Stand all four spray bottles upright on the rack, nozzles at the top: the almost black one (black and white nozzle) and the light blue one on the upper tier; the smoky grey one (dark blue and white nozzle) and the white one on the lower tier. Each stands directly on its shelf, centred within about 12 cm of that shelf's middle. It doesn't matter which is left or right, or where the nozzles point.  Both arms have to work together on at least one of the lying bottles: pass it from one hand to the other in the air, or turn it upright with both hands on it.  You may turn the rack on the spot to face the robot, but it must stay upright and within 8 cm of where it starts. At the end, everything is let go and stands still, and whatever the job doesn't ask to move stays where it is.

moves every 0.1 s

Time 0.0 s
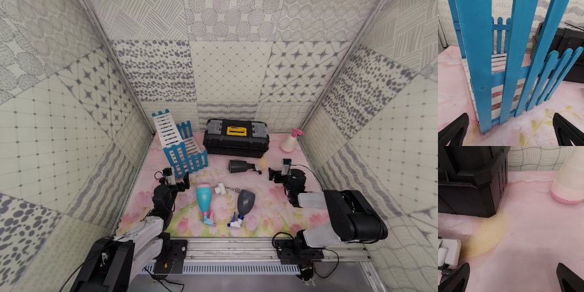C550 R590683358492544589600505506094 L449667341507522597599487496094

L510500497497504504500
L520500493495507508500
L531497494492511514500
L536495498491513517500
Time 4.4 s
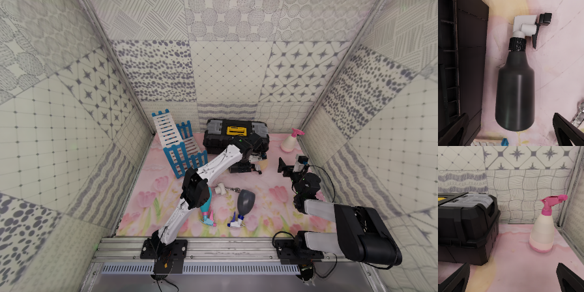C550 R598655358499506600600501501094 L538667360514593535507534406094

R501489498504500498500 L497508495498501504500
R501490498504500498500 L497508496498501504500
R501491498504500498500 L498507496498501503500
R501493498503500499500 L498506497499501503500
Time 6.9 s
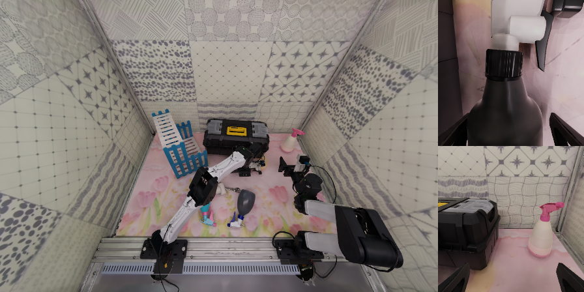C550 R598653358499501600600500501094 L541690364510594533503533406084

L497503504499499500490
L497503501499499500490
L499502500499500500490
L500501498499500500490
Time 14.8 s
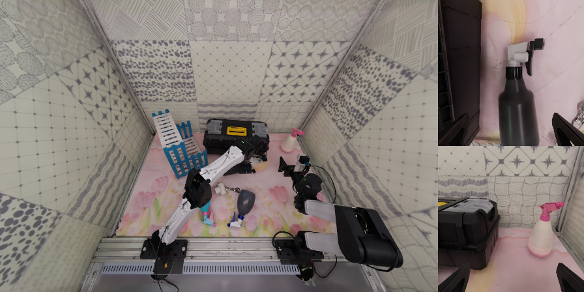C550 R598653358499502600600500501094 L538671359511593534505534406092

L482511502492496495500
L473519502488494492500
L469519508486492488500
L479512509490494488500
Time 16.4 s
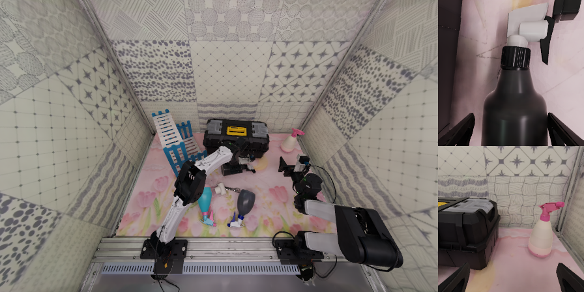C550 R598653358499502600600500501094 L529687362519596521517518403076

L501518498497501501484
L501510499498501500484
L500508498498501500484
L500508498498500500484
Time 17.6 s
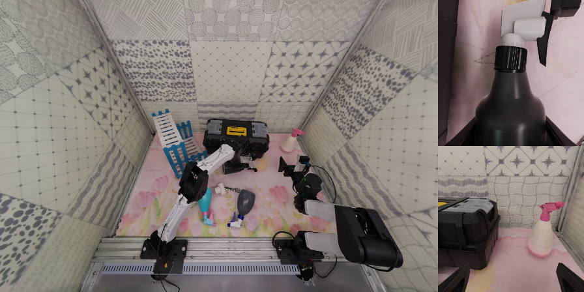C550 R598653358499502600600500501094 L532683363520596517516514402063

L493441497
L489461493
L489478492500499503490
L490486493500499503490
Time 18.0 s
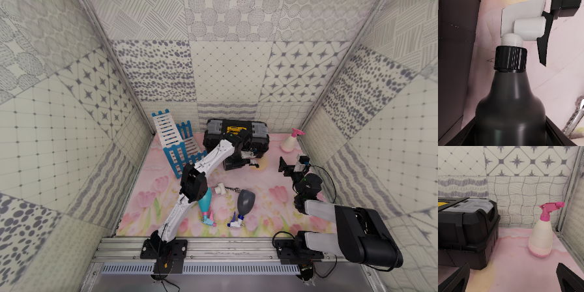C550 R598653358499502600600500501094 L531675363521596517516514402063

L492485496
L493482499503499501490
L494482499503499501490
L495482500503499500490
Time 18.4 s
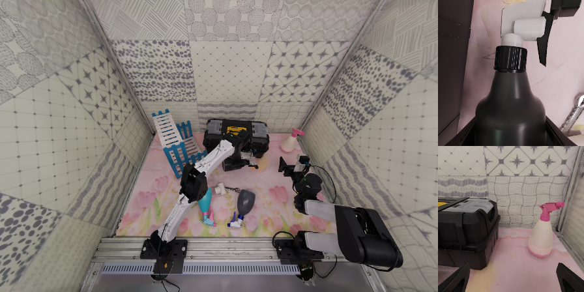C550 R598653358499502600600500501094 L530675362519597516515513402063

L496482501504499500490
L497482502504499499490
L499482502504499498490
L499484502503500498490
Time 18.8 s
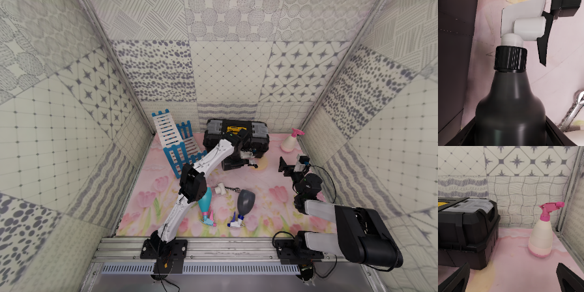C550 R598653358499502600600500501094 L529672362519597518516515402063

L500491501
hold
L501503500
L501503501
L501503500
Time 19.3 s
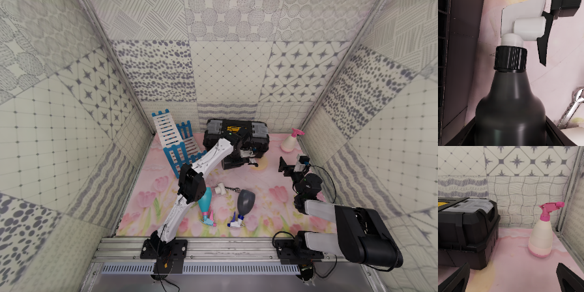C550 R598653358499502600600500501094 L529670362519596519516516403062

L501503501
L501503501
L501503501
L502503501
L502503501
L501503501
L501505500
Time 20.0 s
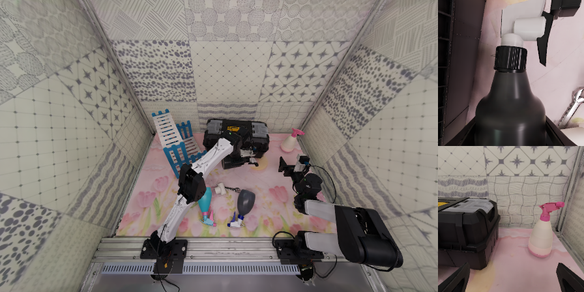C550 R598653358499502600600500501094 L529669362520596520516517403062

L500506500
L500505500
L500516500
L501526500
L500536499
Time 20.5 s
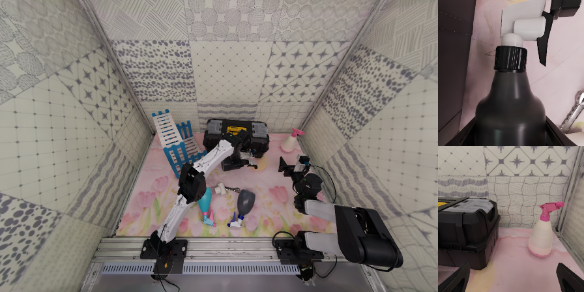C550 R598653358499502600600500501094 L529677361517597516516514402062

L502531501
L504519505504500496490
L506508507506500495490
L507500508507500494490
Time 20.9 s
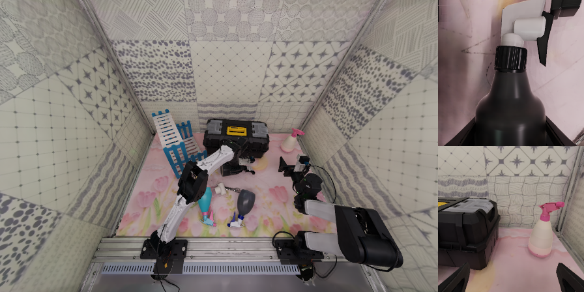C550 R598653358499502600600500501094 L528688361516598515515512402062

L506504506505500496490
L503503504504500497528
L502502503502500498528
L499502500501500499518
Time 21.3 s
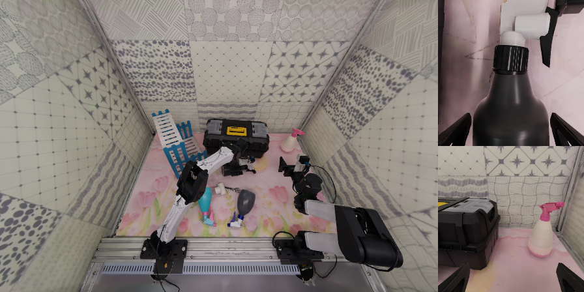C550 R598653358499502600600500501094 L530690362519597518516515402088

L500497501
L499497500
L499497499
L496502499
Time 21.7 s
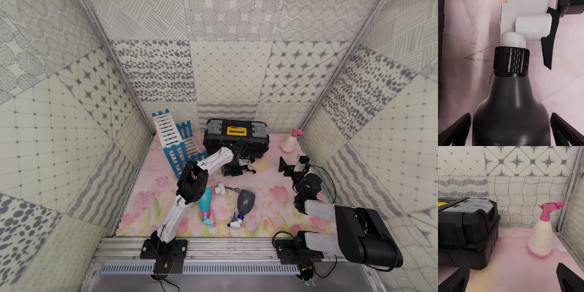C550 R598653358499502600600500501094 L530691362519596518516515402088

L495504500
L493506501
L493503505
L496496507503499498500
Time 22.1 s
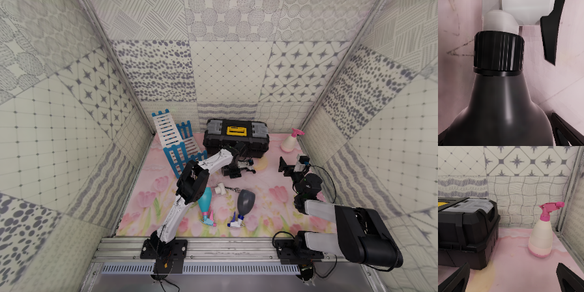C550 R598653358499502600600500501094 L528695361518597517515514402088

L497493506502499498500
L497493505502499499492
L497494504501499499492
L497494504501499499484
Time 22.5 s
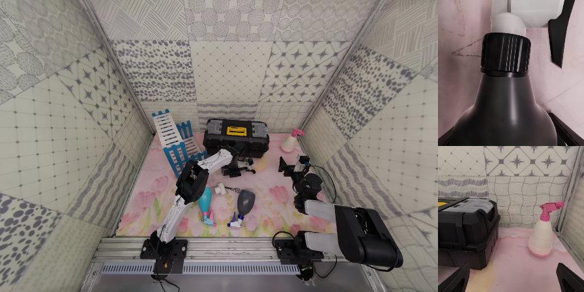C550 R598653358499502600600500501094 L528695362519597518515515402079

L497494503501499500484
L497495501501500500484
L497496500500500500484
L498496499500500500484
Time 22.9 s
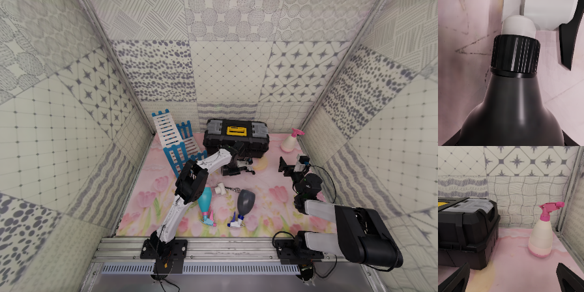C550 R598653358499502600600500501094 L527695362519596518516516402066

L499496500500500500484
L500496500500500500492
L500496500501500500492
L501484500501500500492
